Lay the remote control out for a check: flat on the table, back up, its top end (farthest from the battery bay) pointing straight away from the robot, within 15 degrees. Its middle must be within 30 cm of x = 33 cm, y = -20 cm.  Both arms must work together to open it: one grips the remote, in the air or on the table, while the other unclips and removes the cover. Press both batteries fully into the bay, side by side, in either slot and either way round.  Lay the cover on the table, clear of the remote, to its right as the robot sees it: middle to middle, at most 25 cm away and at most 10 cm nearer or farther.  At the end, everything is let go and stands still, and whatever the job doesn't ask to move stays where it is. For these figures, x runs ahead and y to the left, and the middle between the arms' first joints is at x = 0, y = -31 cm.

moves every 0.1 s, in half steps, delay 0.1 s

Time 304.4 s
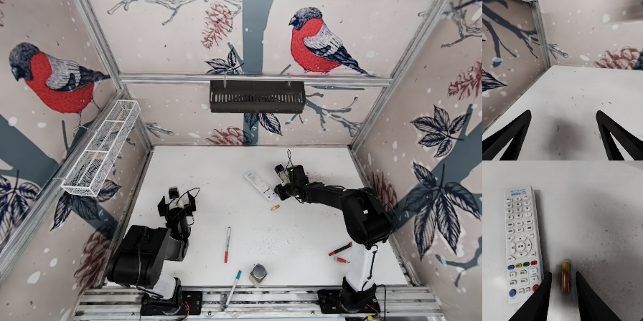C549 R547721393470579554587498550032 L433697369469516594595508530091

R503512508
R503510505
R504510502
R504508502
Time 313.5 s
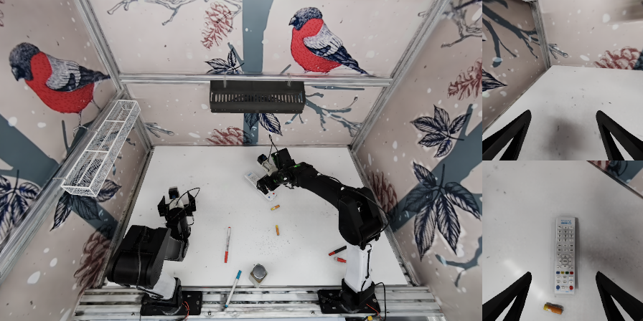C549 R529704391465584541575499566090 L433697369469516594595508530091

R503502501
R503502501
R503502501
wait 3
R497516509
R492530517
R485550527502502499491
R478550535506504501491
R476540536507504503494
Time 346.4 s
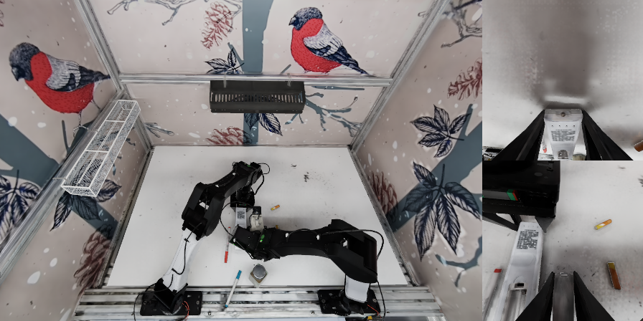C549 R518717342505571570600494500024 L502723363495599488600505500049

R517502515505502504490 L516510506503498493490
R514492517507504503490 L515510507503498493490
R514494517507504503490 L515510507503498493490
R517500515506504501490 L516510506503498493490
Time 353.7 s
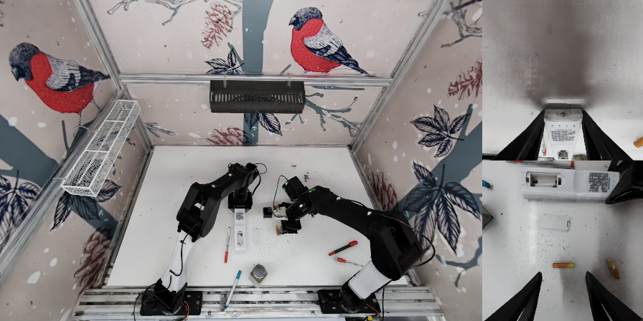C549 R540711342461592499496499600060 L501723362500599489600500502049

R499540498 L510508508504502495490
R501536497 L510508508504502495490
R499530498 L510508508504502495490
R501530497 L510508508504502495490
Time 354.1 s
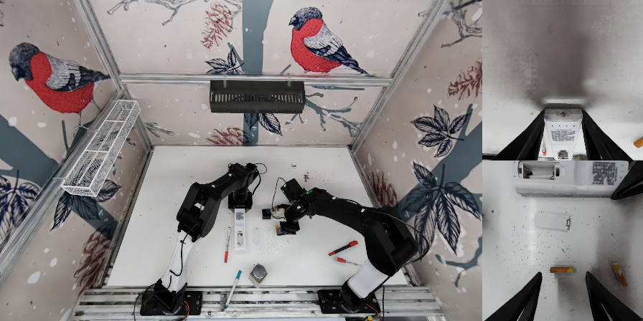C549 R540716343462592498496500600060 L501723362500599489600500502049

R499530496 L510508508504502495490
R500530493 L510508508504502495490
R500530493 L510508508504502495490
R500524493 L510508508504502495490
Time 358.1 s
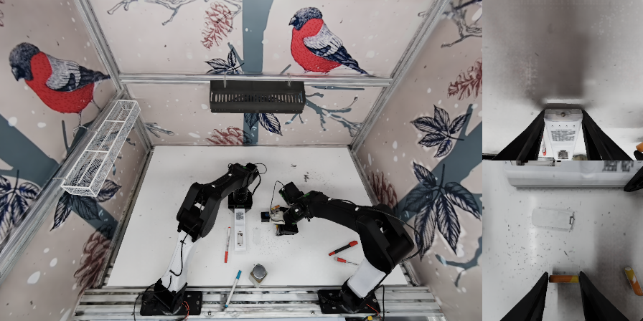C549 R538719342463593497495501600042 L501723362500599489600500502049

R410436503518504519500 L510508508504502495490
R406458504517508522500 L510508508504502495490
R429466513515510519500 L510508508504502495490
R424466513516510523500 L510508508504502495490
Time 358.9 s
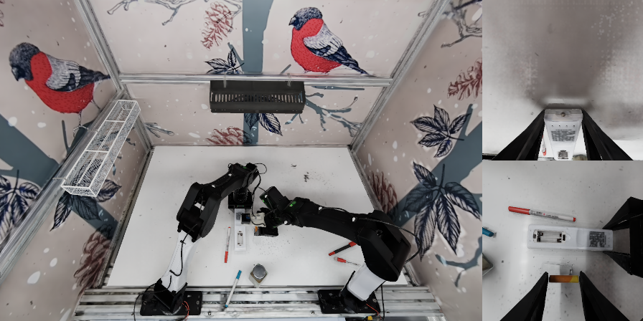C549 R514710338449586507495488599042 L501723362500599489600500502049

R437482500507510522500 L510508508504502495490
R440484497506508520500 L510508508504502495490
R443484495506506520500 L510508508504502495490
R451484500505506518500 L510508508504502495490
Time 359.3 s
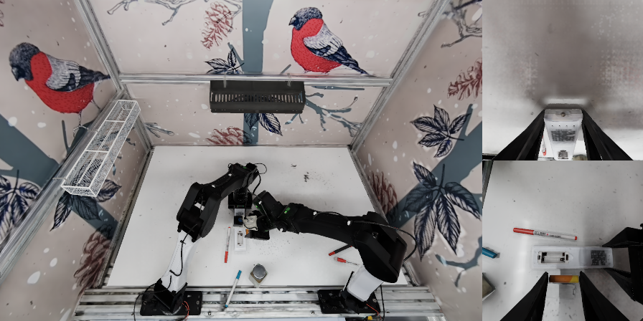C549 R506709335443582510497486599042 L501723362500599489600500502049

R466484507506506515500 L510508508504502495490
R474492508505506511500 L510508508504502495490
R480500509504506509500 L510508508504502495490
R481506508504504509500 L510508508504502495490
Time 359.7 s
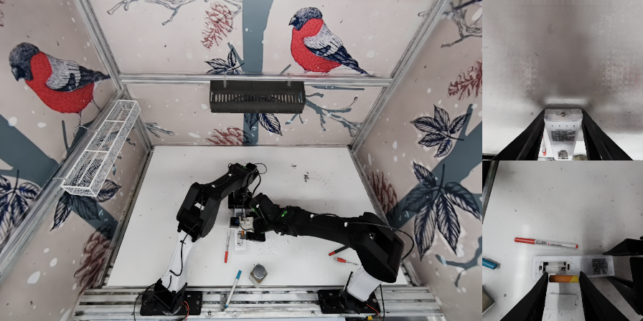C549 R502709334440579511498485599042 L501723362500599489600500502049

R483508507504504509500 L510508508504502495490
R483506507504504509500 L510508508504502495490
R481502508504504509500 L510508508504502495490
R481496508504502509500 L510508508504502495490
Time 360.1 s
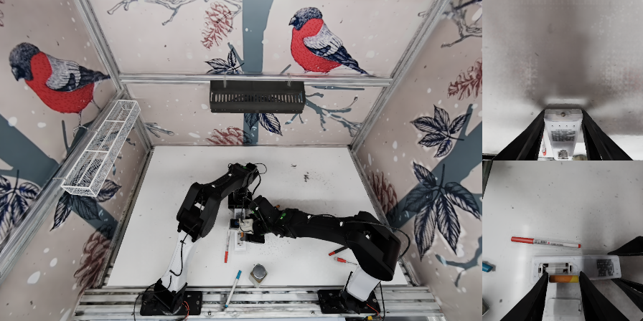C549 R502712334440579511499485599042 L501723362500599489600500502049

R484490509504502509500 L510508508504502495490
R484488509504502509500 L510508508504502495490
R486488507504502509500 L510508508504502495490
R486488507504502509500 L510508508504502495490
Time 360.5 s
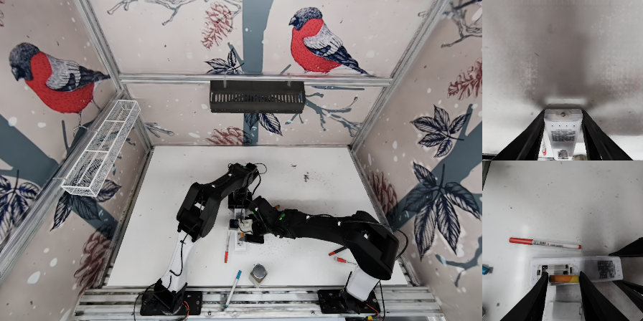C549 R501713334440579512499485599042 L501723362500599489600500502049

R487488506503502508500 L510508508504502495490
R489488505505502507500 L510508508504502495490
R491490504 L510508508504502495490
R494494502 L510508508504502495490
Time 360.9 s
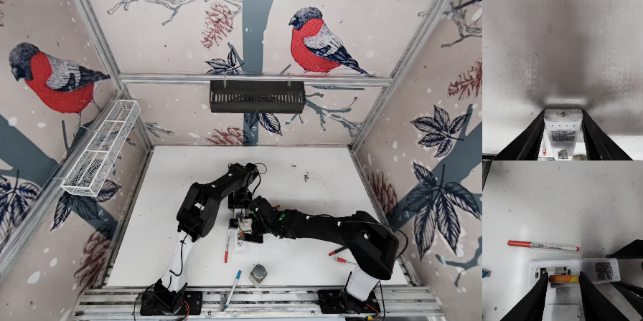C549 R500712335438577513500484599042 L501723362500599489600500502049

R498496501 L510508508504502495490
L510508508504502495490
L510508508504502495490
L510508508504502495490
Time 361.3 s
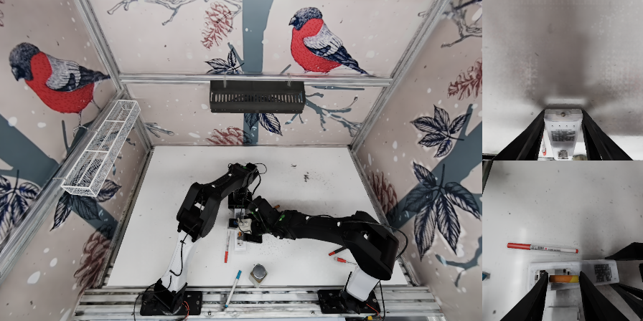C549 R500712335437577514501483599042 L501723362500599489600500502049

L510508508504502495490
L510508508504502495490
R497502495500498500500 L510508508504502495490
R494508492500496500500 L510508508504502495490
R493512490500494500500 L510508508504502495490
R494514492 L510508508504502495490
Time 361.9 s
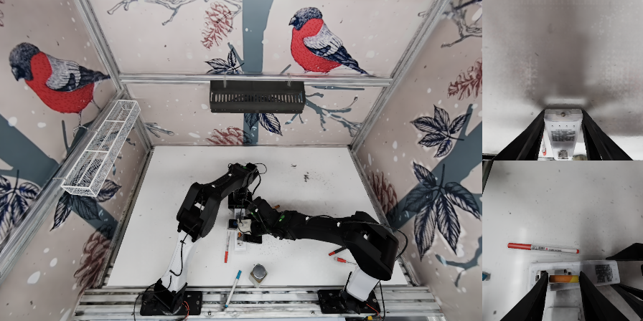C549 R499712334437577514500483598042 L501723362500599489600500502049

R497518495 L510508508504502495490
R497524495 L510508508504502495490
R498522497 L510508508504502495490
R498522497 L510508508504502495490
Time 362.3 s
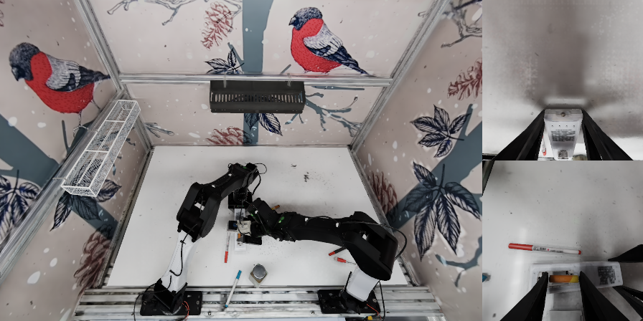C549 R499713334437576513500482598042 L501723362500599489600500502049

R497518499 L510508508504502495490
R497514499 L510508508504502495490
R497514499 L510508508504502495490
R499512498 L510508508504502495490
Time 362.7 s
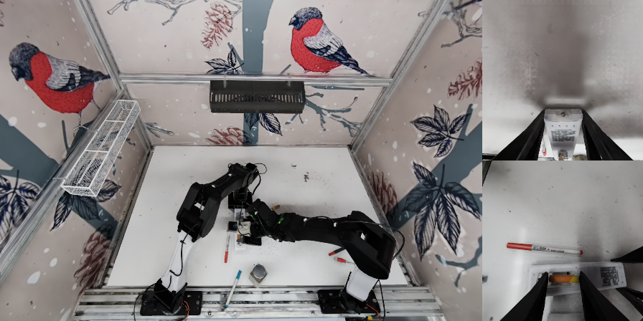C549 R499714334437576513500482598042 L501723362500599489600500502049

R499512498 L510508508504502495490
R499512498 L510508508504502495490
R501510497 L510508508504502495490
R499504498 L510508508504502495490
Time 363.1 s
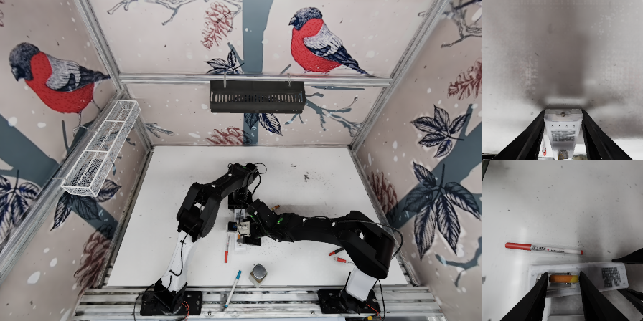C549 R499716334437577513499483599042 L501723362500599489600500502049

L510508508504502495490
L510508508504502495490
L510508508504502495490
L510508508504502495490
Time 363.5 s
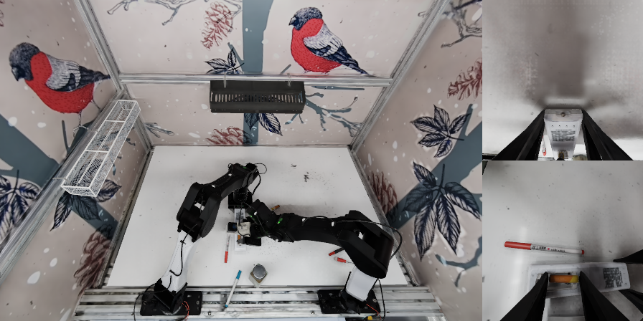C549 R499716334437577513499483598042 L501723362500599489600500502049

L510508508504502495490
L510508508504502495490
R497498492 L510508508504502495490
R497498488 L510508508504502495490
R498498482 L510508508504502495490
R499498481 L510508508504502495490
R503498486 L510508508504502495490
R504498488 L510508508504502495490
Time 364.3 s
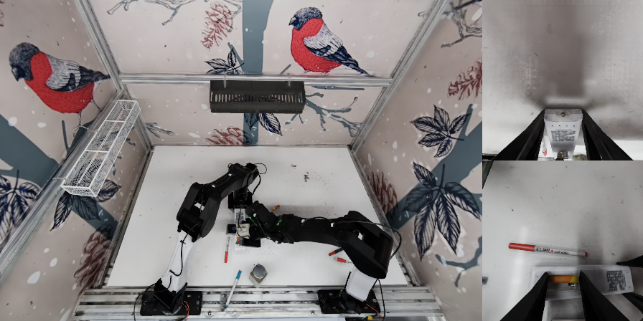C549 R498716332437576512497482598042 L500723362500599489600500501049

R504498488 L510508508504502495490
R505498489 L510508508504500495490
R507498488 L510508508504500495490
R507498488 L510508508504500495490
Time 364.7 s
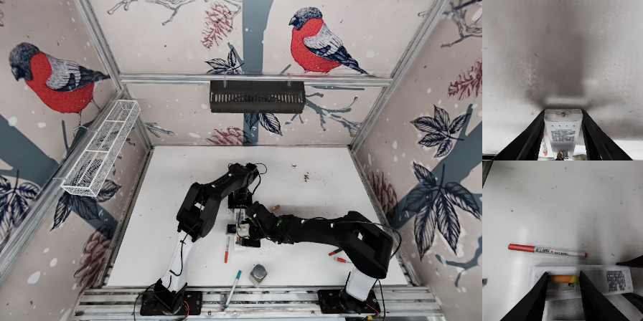C549 R498716332436576513498482598042 L500723362500599489600500501049

R506498491 L510508508504500495490
R506498498 L510508508504500495490
R506498498 L510508508504500495490
R506498498 L510508508504500495490
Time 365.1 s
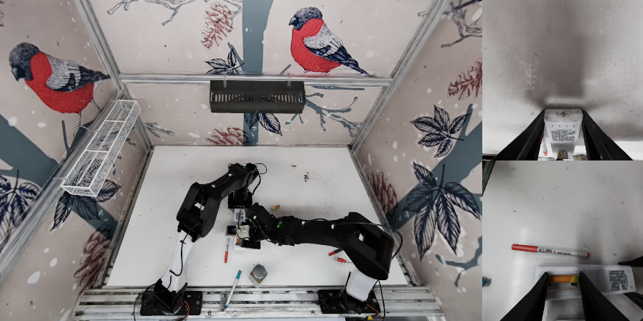C549 R498716331436576513498482598042 L500723362500599489600500501049

R504498499 L510508508504500495490
L510508508504500495490
L510508508505500494490
L510508508505500494490
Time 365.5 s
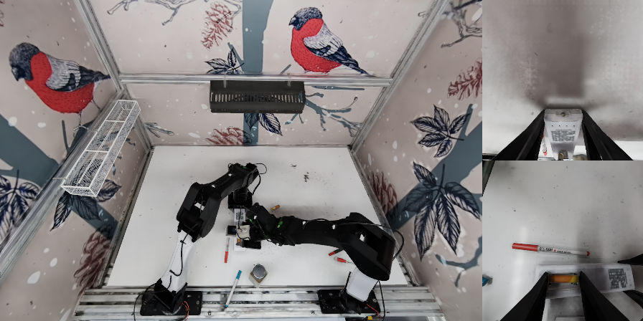C549 R498716331437577513499482598042 L500723362500599489600500501049

R500506500 L510508508505500494490
R499510503 L511508509504502495490
R498512501498498501500 L511508509504502495490
R498514501496498501500 L511508509504502495490
R499514503491498501500 L511508509504502495490
R499514503486498500500 L511508509504502495490
R498516501478498500500 L511508509504502495490
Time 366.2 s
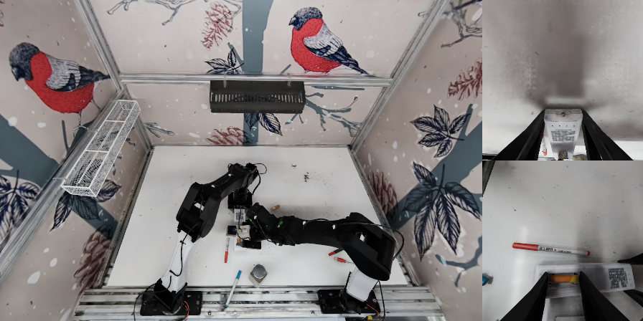C549 R499716331437577512498483599042 L500723362500599489600500502049

R496516501474498501500 L511508509504502495490
R491516501474498501500 L511508509504502495490
R489516502474498501500 L511508509504502495490
R489514502477498501500 L511508509504502495490
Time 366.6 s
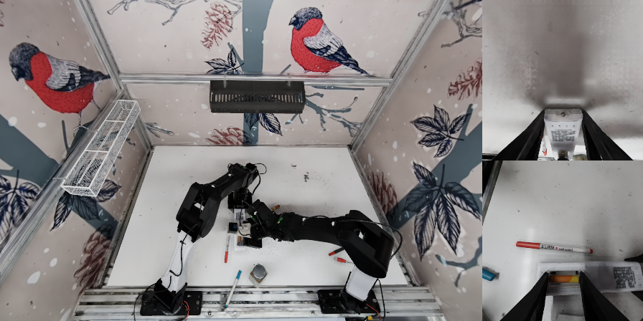C549 R499717330437578505499493600042 L500723362500599489600500502049

R489512502479498502500 L511508509505502494490
R491512504484498501500 L511508509505502494490
R489510505487498502500 L511508509504502495490
R491510504491498501500 L511508509504502495490
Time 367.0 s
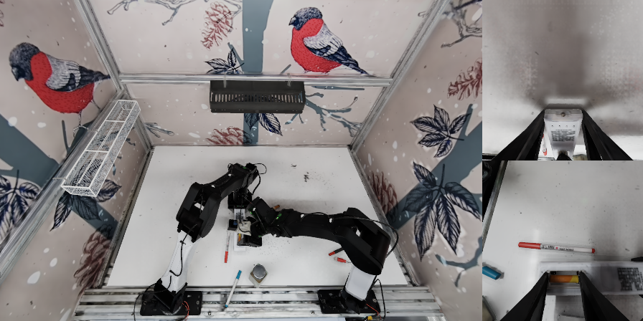C549 R499717331437578499499500600042 L500723362500599489600500501049

R491510504491498501500 L511508509504502495490
R491510504494498502500 L511508509505502494490
R491510504494498502500 L511508509505502494490
R491508504 L511508509504500495490
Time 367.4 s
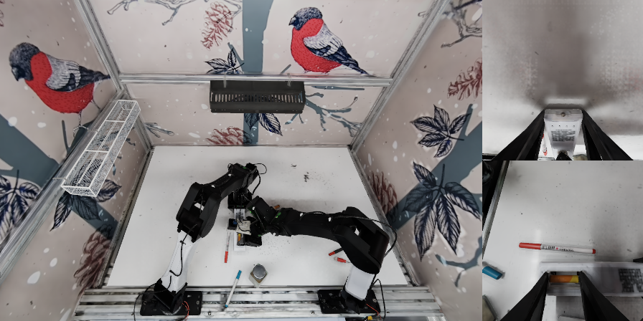C549 R499717331437578497498502600042 L500723362500599489600500501049

R495508506 L511508509504500495490
R497508507 L511508509505500494490
R499508506 L511508509504498495490
R499508506 L511508509504498495490
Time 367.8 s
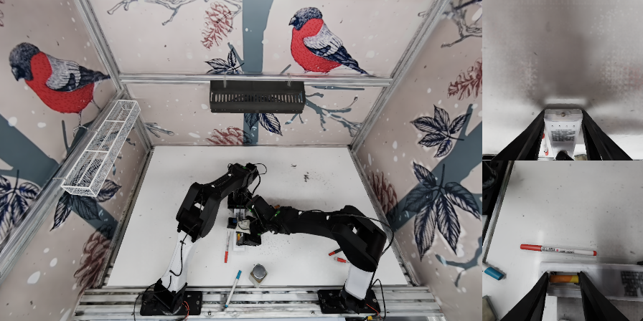C549 R498717331436577494498505600042 L500723362500599489600500500049

R499508506 L511508509504498495490
R499506506 L511508509504498495490
R499506506 L511508509504498495490
R502506506 L511508509504496495490
R502506506 L511508509504496495490
R501506504 L511508509505496494490
R502506506 L511508509505496494490
R502506506 L511508509504496495490
R502500506 L511508509504496495490
R500494507 L511508509504496495490
R500486507508502497500 L511508509504496495490
R501478509511502498500 L511508509504496495490
R501474512518502498500 L511508509504496495490
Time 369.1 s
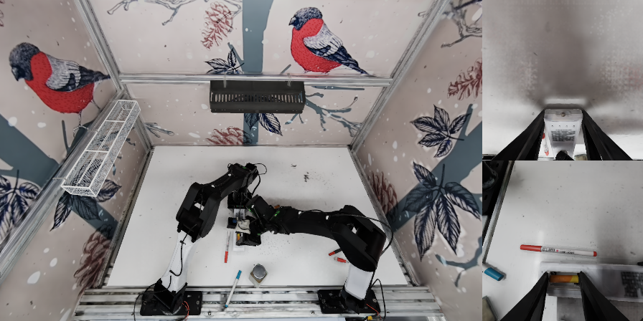C549 R498717331436577494498505600042 L500723362500599489600499499049

R502470513526502499500 L511508509504496495490
R503466515532502500500 L511508509504496495490
R505464518536502502500 L511508509505496497490
R506462520534502503500 L511508509505496497490
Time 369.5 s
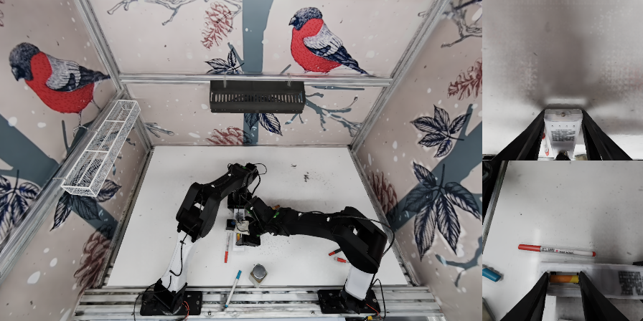C549 R498717331438579499497499600042 L500723362500599489600499499049

R507460522532502505500 L511508509504496495490
R503458515525502507500 L512508511504496495490
R501456516520502508500 L512508511505496494490
R501458516516502509500 L512508511505496494490
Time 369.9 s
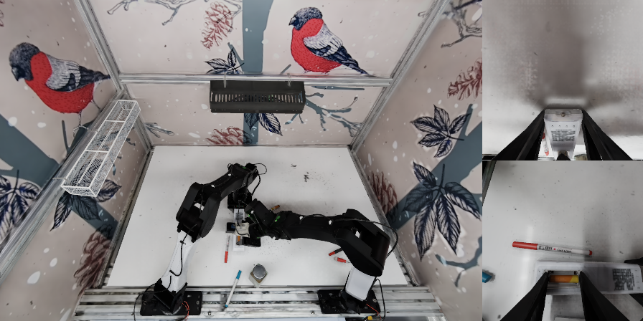C549 R499717331440579506497490599042 L500723362500599489600500499049

R501458516515502507500 L511508509504496495490
R501458516513502508500 L511508509504496495490
R503458515513502508500 L512508511505496494490
R500460514513502508500 L512508511505498494490
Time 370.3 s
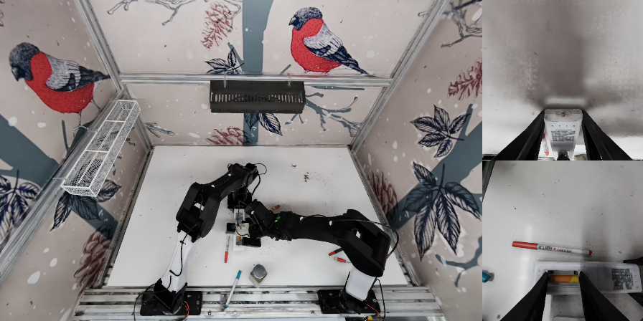C549 R499717331440579508497488599042 L500723362500599489600500499049

R497464509508500509500 L512508511505498494490
R498482504502500506500 L512508511505498494490
L512508511504498495490
R504508495 L512508511504498495490
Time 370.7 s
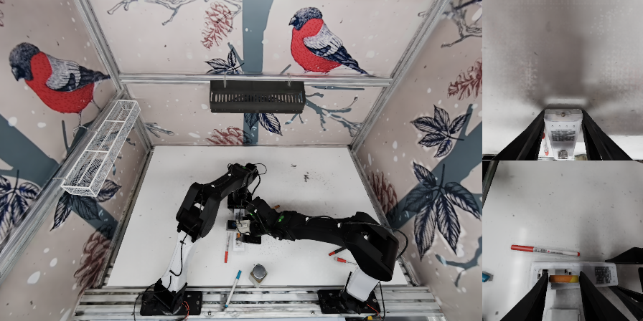C549 R498711334437576513498481598042 L500723362500599489600500499049

R502508492 L512506511505498494490
R500506493 L512508511505498494490
R498502494 L511508509504498495490
R497502495 L512508511504498495490
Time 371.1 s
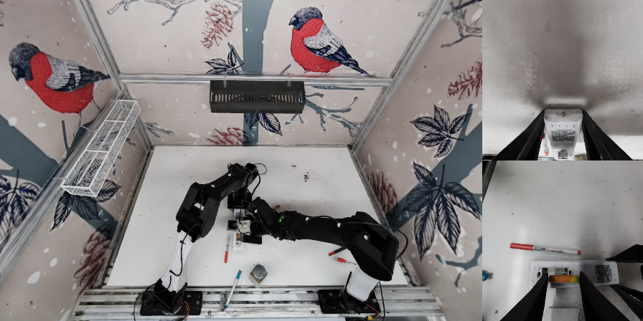C549 R499712334437577513499482598042 L500723362500599489600500499049

R497502495 L512508511505498494490
R498502497 L512508511505498494490
L512508511505498494490
L512508511505498494490
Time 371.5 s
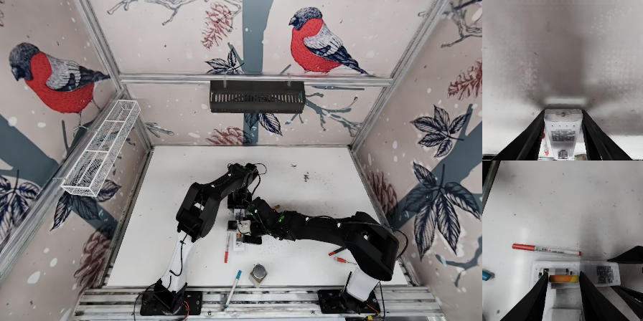C549 R499711333437576512498483598042 L500723362500599489600500499049

L511508509504498495490
L512508511504498495490
R496510501499504498500 L512508511505498494490
R494514502499506498500 L512508511505498494490
R492518503500508500500 L512508511504498495490
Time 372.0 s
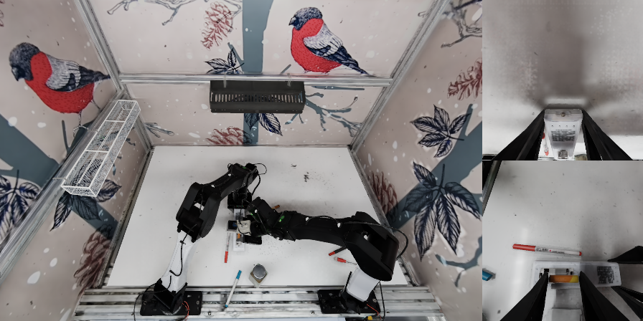C549 R499711333436576512498483599042 L500723362500599489600500499049

R495524506502508499500 L512508511505498494490
R495526503503506498500 L512508511505498494490
R498524501 L512508511504498495490
R500522500 L512508511505498494490
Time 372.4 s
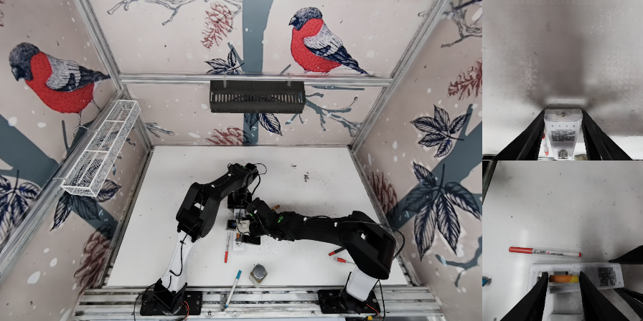C549 R498713334436576513501484599042 L500723362500599489600500499049

R501520502 L512508511505498494490
R501520502 L512508511504498495490
R503520501 L511508509504498495490
R503518501 L512508511505498494490
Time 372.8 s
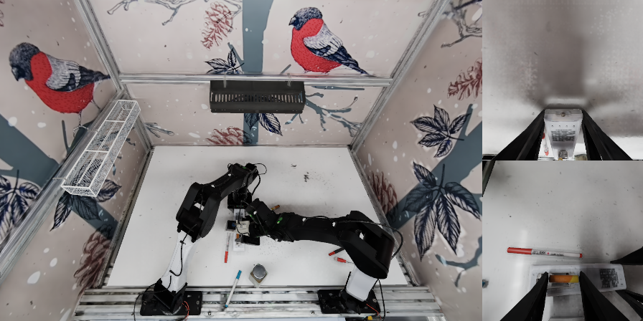C549 R497714334436575513501484599042 L500723362500599489600500499049

R503516501 L512508511505498494490
R503514501 L512508511505498494490
R503516501 L512508511504498495490
R504514499 L512508511504498495490
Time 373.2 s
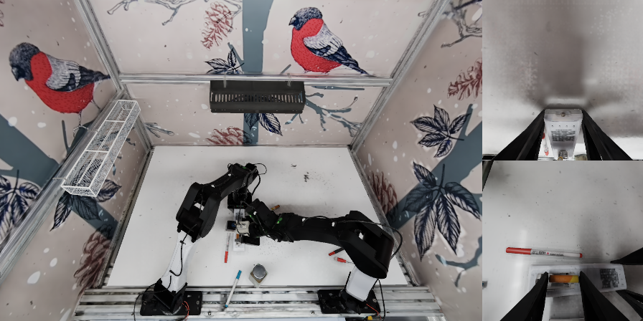C549 R497715334436576514501483599042 L500723362500599489600500499049

R503510501 L512508511505498494490
L512508511505498494490
L512508511505498494490
L512508511505498494490
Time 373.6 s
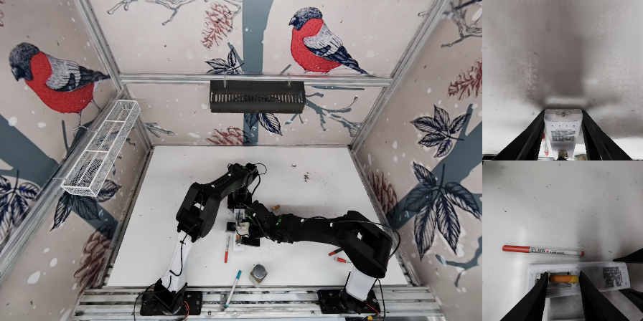C549 R498716334438577515502483598042 L500723362500599489600500499049

L512508511504498495490
L512508511504498495490
R498498494 L512508511505498494490
R497498488 L512508511505498494490
R494498485498498501500 L512506511505498494490
R498498482 L512508511505498494490
R499496484 L512508511505498494490
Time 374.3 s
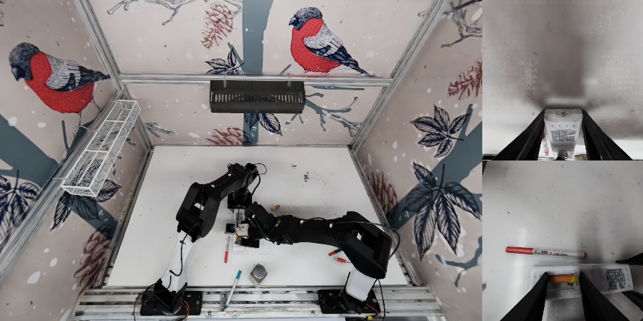C549 R497716332437577514501483598042 L500723362500599489600500499049

R500496486 L512508511504498495490
R503496486 L512508511504498495490
R501494487 L512508511505498494490
R501494487 L512508511505498494490
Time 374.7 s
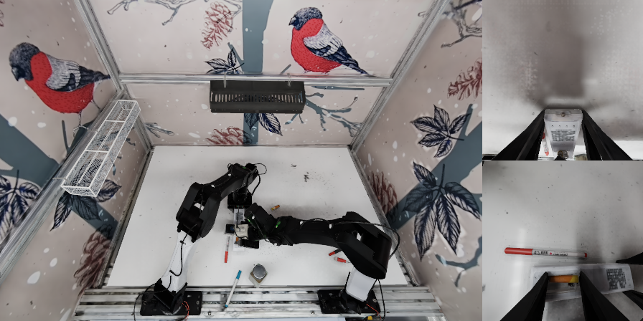C549 R497717332438577516502482598042 L500723362500599489600500499049

R501494487 L512508511505498494490
R501494487 L512508511504498495490
R501494487 L512508511505498494490
R501494487 L512508511505498494490
R502494489 L512508511505498494490
R502494492 L512508511505498494490
R501494494 L512508511505498494490
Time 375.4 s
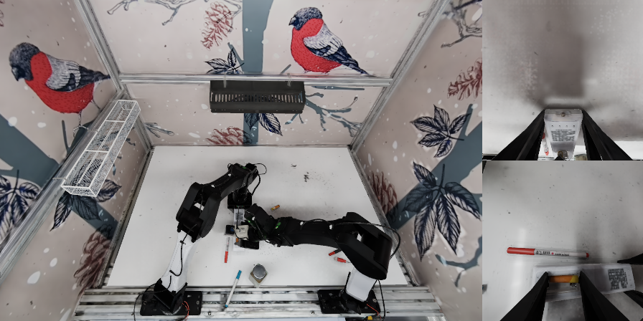C549 R497717331438577515502482598042 L500723362500599489600500500049

R501496494 L512508511505498494490
R499498496 L512508511505498494490
L512508511507498495490
L512508511507498495490
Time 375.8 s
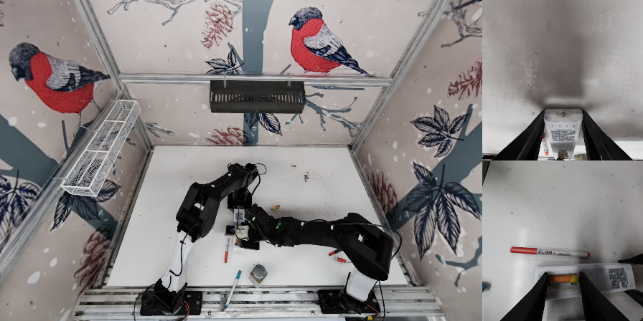C549 R497716331437577515502483598042 L500723362500599489600500500049

L512508511505498494490
R500504500 L512508511505498494490
R500508500 L512508511505498494490
R499510503 L512508511505498494490
R499512503 L512508511505498494490
R499512503493500500500 L512508511505498494490
R499514503486500500500 L512508511505498494490
R499514503478500500500 L512508511505498494490
R498516504476500500500 L512508511505498494490
R496518505474498498500 L512508511507500495490
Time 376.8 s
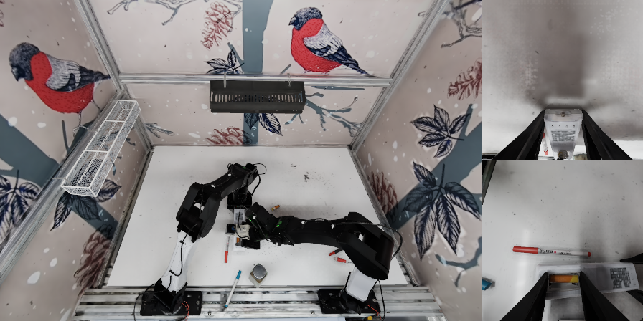C549 R498716331437577511502488599042 L500723362500599489600500500049

R495518503474498498500 L513508513507500495490
R495518503479500498500 L513508513505500494490
R496516505482500498500 L513508513505500494490
R495514506484500499500 L513508513507500495490
